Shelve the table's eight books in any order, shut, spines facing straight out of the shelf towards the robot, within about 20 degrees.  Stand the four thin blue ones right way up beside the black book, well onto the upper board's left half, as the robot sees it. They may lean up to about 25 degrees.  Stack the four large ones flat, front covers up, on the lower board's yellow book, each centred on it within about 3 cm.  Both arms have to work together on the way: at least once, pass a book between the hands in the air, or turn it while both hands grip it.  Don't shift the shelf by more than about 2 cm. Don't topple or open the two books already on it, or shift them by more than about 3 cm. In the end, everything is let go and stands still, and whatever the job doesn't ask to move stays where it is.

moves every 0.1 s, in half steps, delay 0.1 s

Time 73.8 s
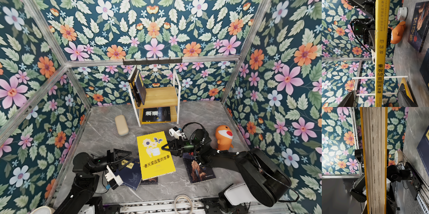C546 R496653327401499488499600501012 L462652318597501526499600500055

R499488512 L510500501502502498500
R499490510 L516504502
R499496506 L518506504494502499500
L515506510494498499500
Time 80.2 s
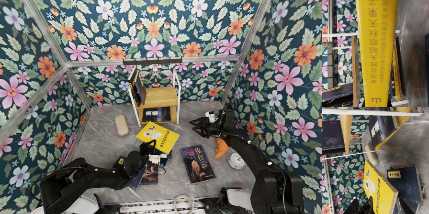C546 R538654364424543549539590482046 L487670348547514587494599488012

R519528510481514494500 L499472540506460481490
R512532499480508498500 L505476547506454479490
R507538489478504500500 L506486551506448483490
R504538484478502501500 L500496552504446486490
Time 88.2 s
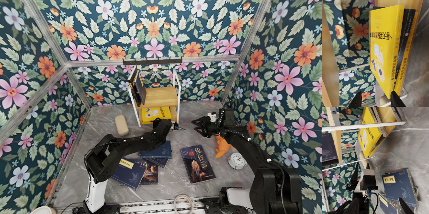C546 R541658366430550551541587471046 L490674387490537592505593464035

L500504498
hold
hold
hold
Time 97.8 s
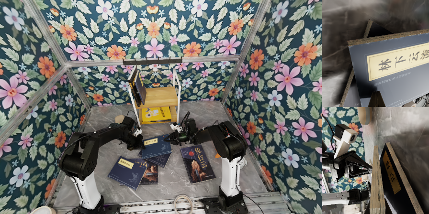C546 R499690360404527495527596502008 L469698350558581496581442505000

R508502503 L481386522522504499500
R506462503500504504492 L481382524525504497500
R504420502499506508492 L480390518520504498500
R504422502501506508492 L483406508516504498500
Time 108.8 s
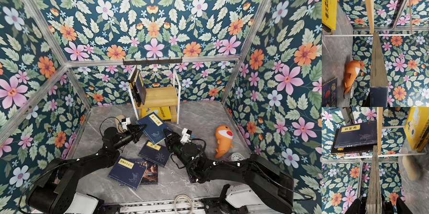C546 R500653350441502581503600500046 L476653361579501561501400501008

R545562455488504481500 L500494500
R550546451492506485500 L500492500
R545546457493506487500 L498492502
R535526472495506491500 L498492502
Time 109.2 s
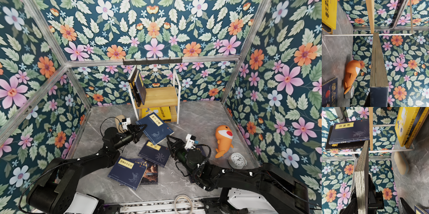C546 R505656342440505580506600498049 L476653361580502561502400501008

R524518485496506496500 L498492500
R520510486498504498500 L498492500
R518510486498502500500 L498492500
R515516490496502498500 L500492500
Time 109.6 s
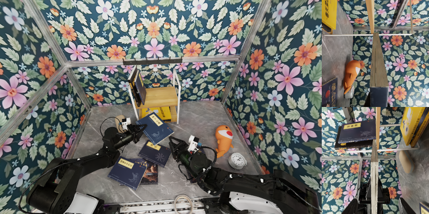C546 R507652339441500580502600501049 L476653361580501561501400501008

R513520489496502498500 L500494500
R513524491494504495500 L500496500
R513524491494504495500
R513522493496504498500
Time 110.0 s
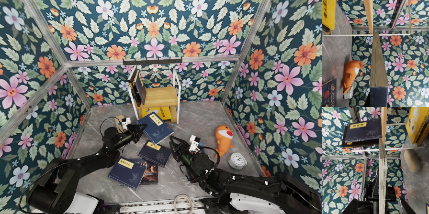C546 R507648338440497580499600503049 L476652361579500561501400500008

R513522493494502497500
R511528495494502495500
R510530497494502495500
R508536497493502493500
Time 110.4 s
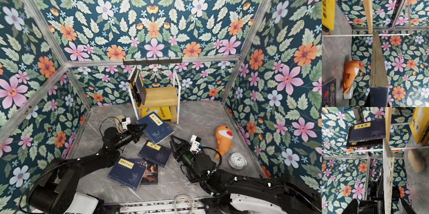C546 R508646337441494580496600505049 L476652361579500561501400500008

R508538497493502491500
R508538497493502491500
R508538499493502493500
R506532499493502493500
R504520500494502495500
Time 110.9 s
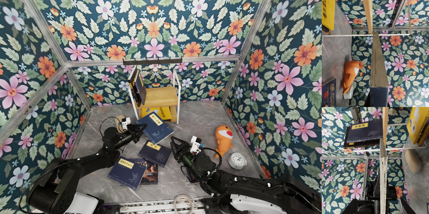C546 R509649337441496580498600503049 L476652361579500561501400500008

R502512500
R502506500
hold
hold
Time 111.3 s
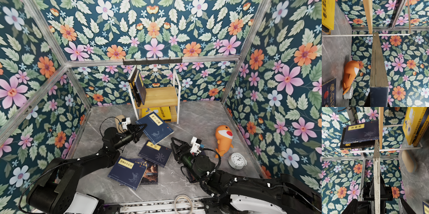C546 R509650337441498581500600502049 L476652361579500561501400500008

hold
hold
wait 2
L498504504501494510492
L495510507500488520492
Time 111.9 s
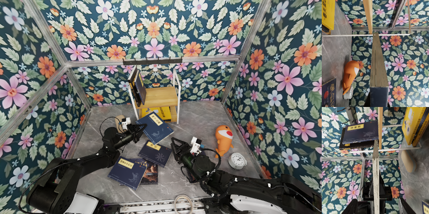C546 R509651337441499581500600501049 L476652361579500561501400500008

L495514511499484530492
L493514511500482536492
L495498511507480541492
L495486511513476546492
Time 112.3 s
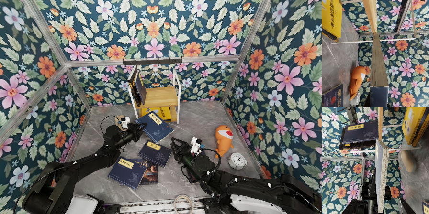C546 R509651337441499581500600501049 L476652363574508567512401499008

L495474511516474550492
L493468511518474552492
L488468513520472553492
L486476513518470554492
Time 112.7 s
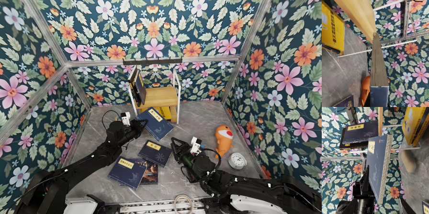C546 R509651337441499581500600501049 L477646365564515575532406491008

L485478512518470554492
L485474512518470554492
L482470514518470554492
L484468514518470556492
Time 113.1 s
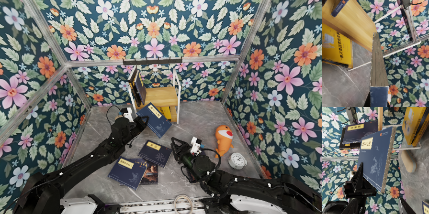C546 R509651337441499581500600501049 L478641367551520584553416487008

L484470514518470556492
L484474516518470556492
L486482517516468558492
L486484517516468558492
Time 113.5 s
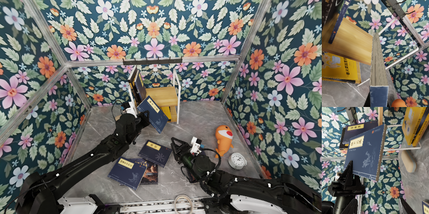C546 R509651337441499581500600501049 L479632368536518591571431485008

L488478515516468558492
L486472515516468556492
L486460517520468553492
L488450515522468551492
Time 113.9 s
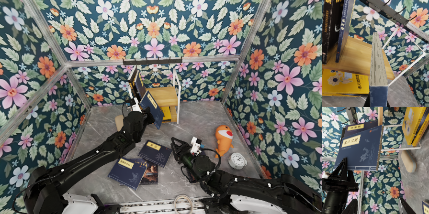C546 R509651337441499581500600501049 L480627371520515597586451489008

L490452513522470551492
L495452511521470549492
L496458514519474544492
L500464518517476542492
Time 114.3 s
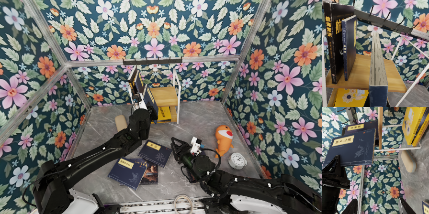C546 R509651337441499581500600501049 L480620373506506600596472496008

L492478537512484534492
L486486553509490525492
L484498571504496517492
L482504587503502510492
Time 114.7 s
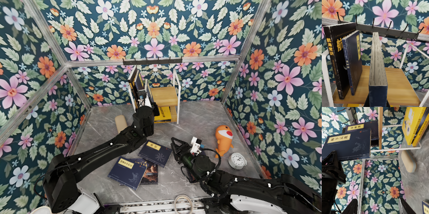C546 R509651337441499581500600501049 L479616378497500600599484503008

L497508564499506508492
L501512563499510506492
L500512568499510506492
L500508570499510506492
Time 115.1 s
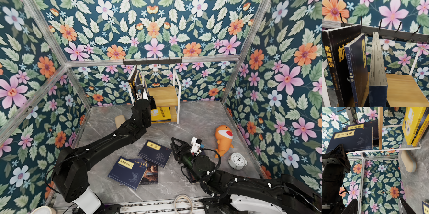C546 R509651337441499581500600501049 L475617388494499600599486506008

L491516578497506506492
L491520579497506506492
L496518570495508506492
L492524570495506506492
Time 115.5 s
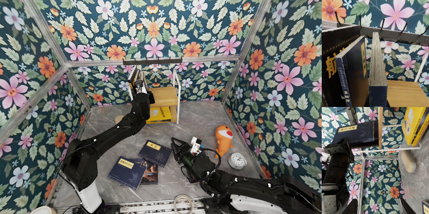C546 R509651337441499581500600501049 L473618400494498600599486505008

L490524569495506506492
L491522557497504506492
L493522543500504504492
L499522524
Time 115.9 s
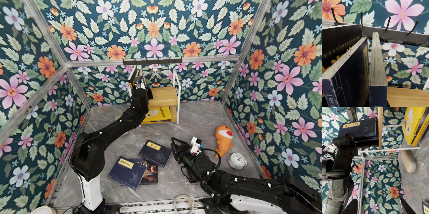C546 R509651337441499581500600501049 L470620411494498600599486506008

L504514515
L505510509
L503512506
L501516506498502504492
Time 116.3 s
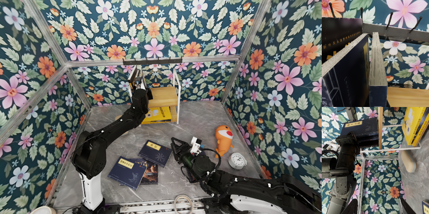C546 R509651337441499581500600501049 L470622413494498600599486505008

L501520506495502506492
L501522506495502506514
L501522506495502506510
L501524506495502506508
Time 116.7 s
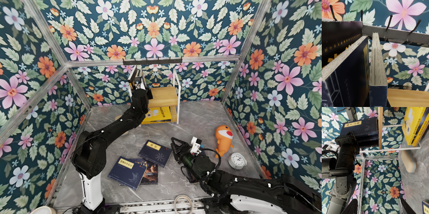C546 R509651337441499581500600501049 L470622413494497600599485505009

L501528508493502507500
L503530508491502507500
L503530506491502507500
L505542491489502509500
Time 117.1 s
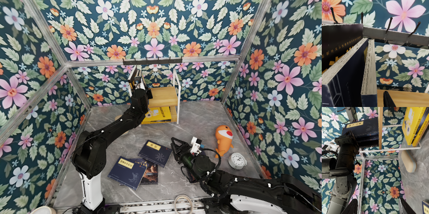C546 R509651337441499581500600501049 L469621414494496600599485505018

L505554474485500508500
L504554446485498508500
L501528420491498505500
L500488415500496500500
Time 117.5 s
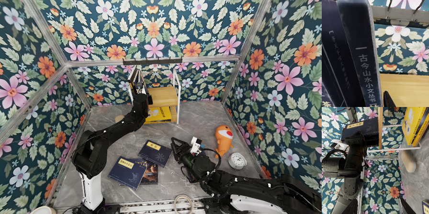C546 R509651337441499581500600501049 L470635411495506600600492505018

L496444413509496495500
L491426422513494493500
L488434428511492493500
L488448444509494495500
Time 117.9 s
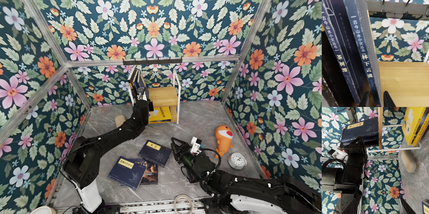C546 R509651337441499581500600501049 L471634400497507600600493504018

L492436449511496493514
L492424449513498489514
L493430455513498491508
L492446465509496493500
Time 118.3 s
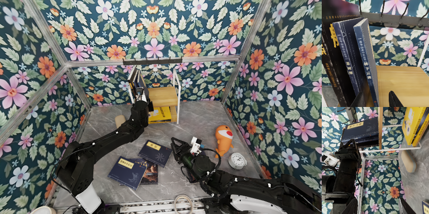C546 R509651337441499581500600501049 L472628395497503600600491504031

L489470477504496496500
L490482483502496498500
L490484483
L490482483
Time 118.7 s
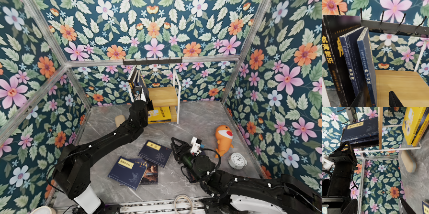C546 R509651337441499581500600501049 L472623393497500600599489503031

L492484485
L495486489
L497496494
L500504500
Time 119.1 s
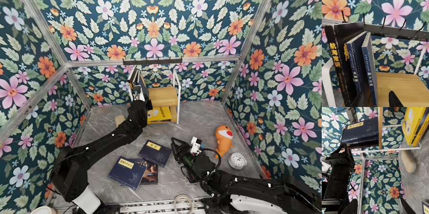C546 R509651337441499581500600501049 L471620391495498600599488504031

L502508500
L502506502
L502506502
L502506502
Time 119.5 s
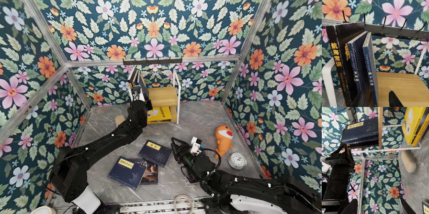C546 R509651337441499581500600501049 L471620391495499600599488505031

L502504502
L502504502
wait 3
R499518494496492496500 L501520494491502493500
R497534490491484491500 L502536486483502486500
R498552484487476486500 L502550480476504479500
R498570480482472482500 L503552474473506475500
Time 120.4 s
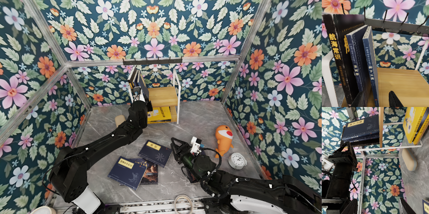C546 R509650336440499580500600502049 L471623390495502600599488505031

R499596474479468473500 L504556466469508470495
R499612470476464467500 L507566460463510468495
R497596473479470471500 L508554469471508473500
R499592470481468472500 L508562467467508472500
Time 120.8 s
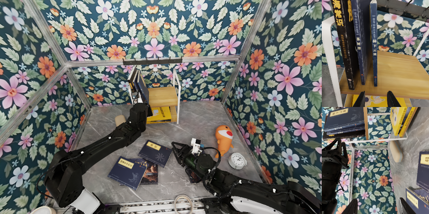C546 R510660335430511571510599495049 L471633386499519598597477505027

R502590466481464474500 L504570464465506470500
R510604465479462471495 L499580458459506467494
R510612461477462469495 L495582457458504465494
R507612460477460469495 L492580461456502465493
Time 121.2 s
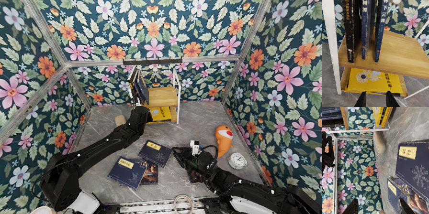C546 R511671333424524560522597489046 L472644380506536593594467507023

R506608462477462471500 L490580461456502465500
R490576483488468481500 L490586461454502465495
R474546497497474490500 L495590459454502465500
R472516503504482498500 L502564468465502472500
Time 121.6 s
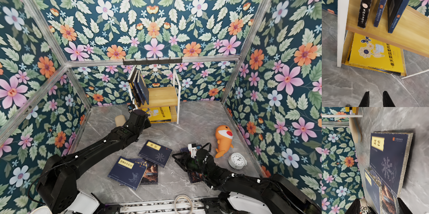C546 R512687330421542545538591483043 L471657375514554583589456514016

R475514505502490500500 L503552470471502475500
R477526503496494498500 L505546472473502475500
R482550500489496491500 L501548472473502475500
R484534498493496493500 L500556466467502472494
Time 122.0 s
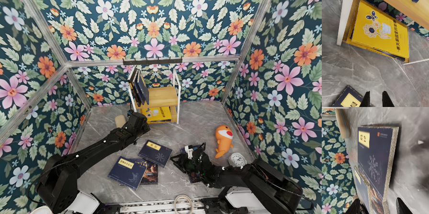C546 R510695329421548539544588481043 L472666370522565573584450520015

R487508505 L502562462463502470494
R489488511506500505500 L505570458459504467500
R491488511504500504500 L505576456457504467500
R491492507 L508576461458506465500
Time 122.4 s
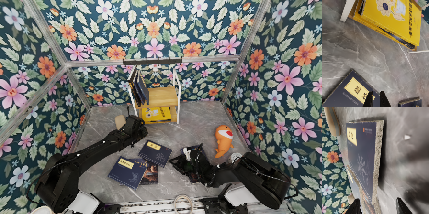C546 R509698328422550536546586479043 L471676364531573561578444528009

R493496507 L514574467460506463500
R495498506 L515578472462508465500
L517578474466508466500
L516574480475506475491
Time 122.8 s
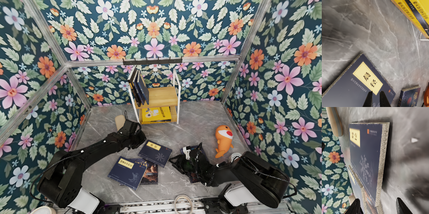C546 R508698329421550536545587480043 L471688359543578545571440537009

L516564486482504482490
L515544494489504487500
L508536497491500491500
L502532498493498495500
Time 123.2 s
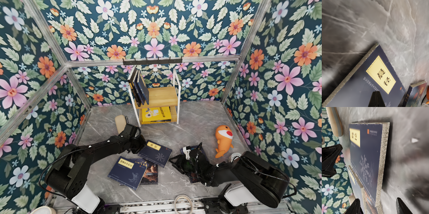C546 R508697329421550536545587480043 L472697355549580536568440541000

L498536496492498497500
L497536494490498499500
L496528496492498499500
L496524496492496499500
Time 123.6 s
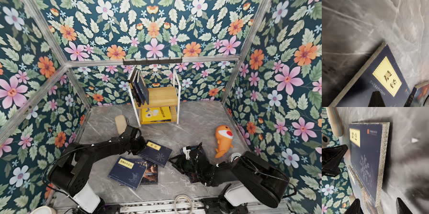C546 R508697329421550536545587480043 L472701354549580534569441542000

L495524493492496499500
L493528491490496499500
L493532489488496501500
L493530491490496501500
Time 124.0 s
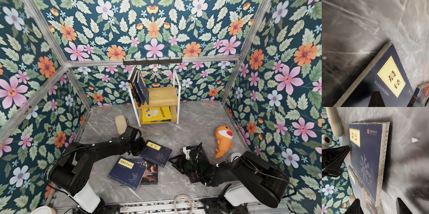C546 R508697329421550536545587479043 L471702353548581533569442543000

L495524493490496499500
L494520495492496499500
L494518495492496499500
L494518495492496499500
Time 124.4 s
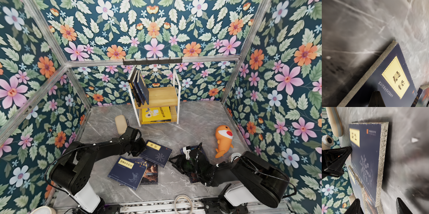C546 R508697329421550536545587479043 L471703353548582532569442544000

L496518496492496499500
L496516496494496499500
L496514496494498499500
L495514493
L495512493
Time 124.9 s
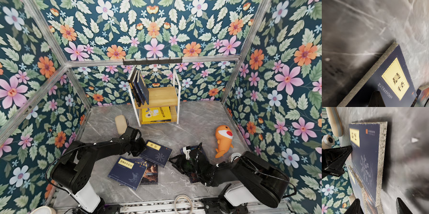C546 R508697329421550536545587479043 L471704353549581532567441545000

L495512493496500504500
L493512493495500506500
L493512493495500506500
R491504511502502500500 L493512491495500506500
R481510522504506502500 L493512493495500506500
